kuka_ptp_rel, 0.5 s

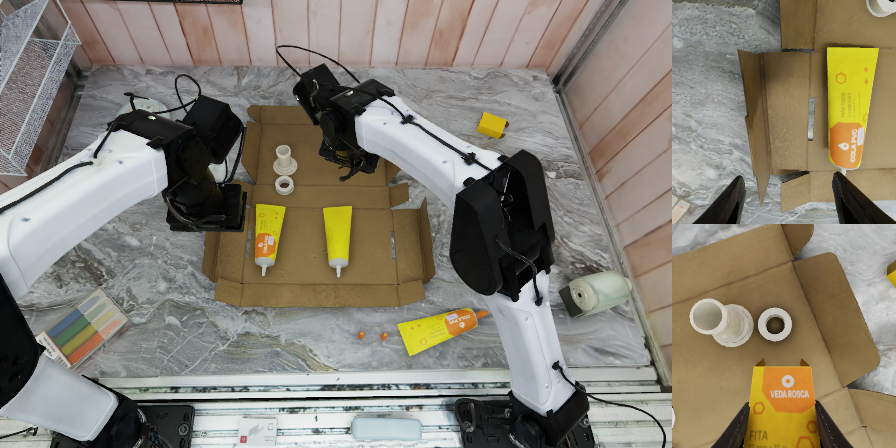R joints 36 135 118 -57 24 54, 462 -58 74, 43 -19 -88, -37 -93 2, 42. L joints -24 98 74 -62 -2 -22, 301 179 98, 9 -1 -100, -2 -100 0, 63. Camera -5 8 702, 45 -3 -89, -2 -100 3

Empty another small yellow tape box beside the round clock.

R: PTP_REL {A1 -0.12, A2 -0.54, A3 -1.23, A4 1.08, A5 -0.32, A6 -0.37}
R: GRIP(41.0)
L: GRIP(63.0)
